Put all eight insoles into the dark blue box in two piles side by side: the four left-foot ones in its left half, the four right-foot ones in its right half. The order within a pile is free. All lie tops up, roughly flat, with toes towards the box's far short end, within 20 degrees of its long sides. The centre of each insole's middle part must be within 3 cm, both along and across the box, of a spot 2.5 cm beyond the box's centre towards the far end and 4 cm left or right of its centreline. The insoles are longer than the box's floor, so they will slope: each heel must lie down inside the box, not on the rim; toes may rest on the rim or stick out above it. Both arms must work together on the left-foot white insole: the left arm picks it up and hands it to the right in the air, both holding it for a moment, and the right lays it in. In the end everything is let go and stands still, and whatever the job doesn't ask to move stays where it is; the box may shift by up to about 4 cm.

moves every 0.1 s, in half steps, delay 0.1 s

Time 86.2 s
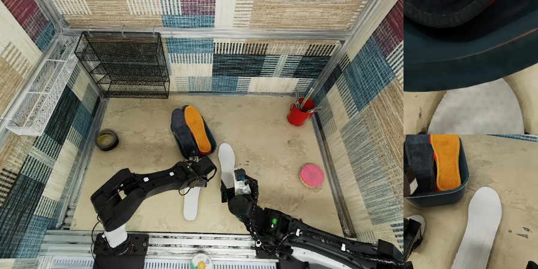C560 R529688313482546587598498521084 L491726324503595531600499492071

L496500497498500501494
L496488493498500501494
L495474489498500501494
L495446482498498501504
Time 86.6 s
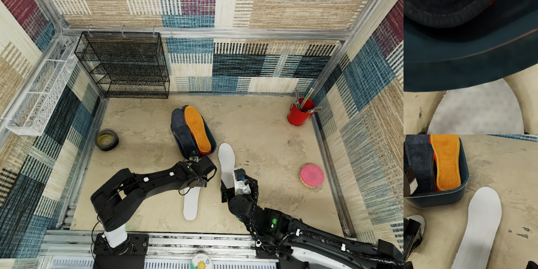C560 R529688313482546587598498521084 L491726324503595531600499492070

L496416475
L503414480
L519394488506498490500
L523386488508498489500
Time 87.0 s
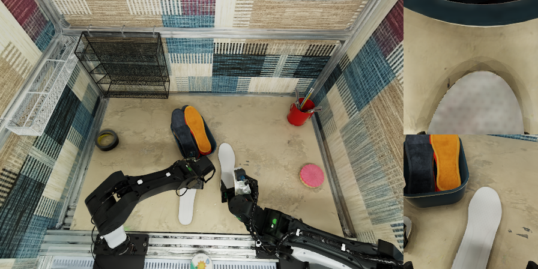C560 R529688313482546587598498521084 L487720320497596526600505492070

L523376484508498489500
L521398489508498489500
L515398503506492490500
L511398517504488491500
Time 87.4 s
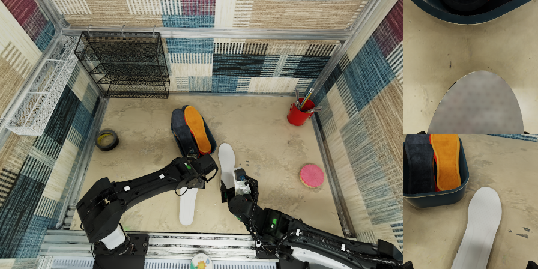C560 R529688313482546587598498521084 L488708318499596527600504491070

L513400525504486491500
R485502501 L513424547504480491500
R471502501 L506454564501476493500
R449500501 L505480580498472496500
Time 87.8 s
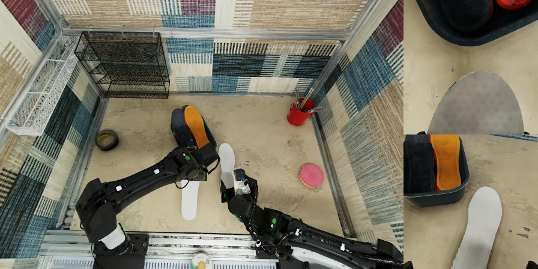C560 R528689313482546587598497522084 L490697323499596528600502497070

R435490504503502505500 L510490585497472495500
R428484508505504509500 L515488582498474492500
R429480510506508512500 L518484579500476491500
R431482510506508512500 L518482567502478490500
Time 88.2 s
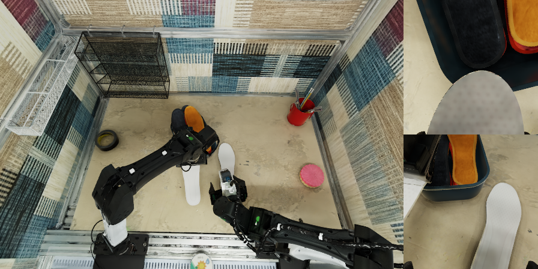C560 R517692312481549585597495525084 L489698336494597524599504511070

R437482508505508511500 L518482554502482490500
R454482508505508509500 L515482533503488492500
R463482507506508508500 L516478519503492492500
R470486507505508506500 L516478510504494491500
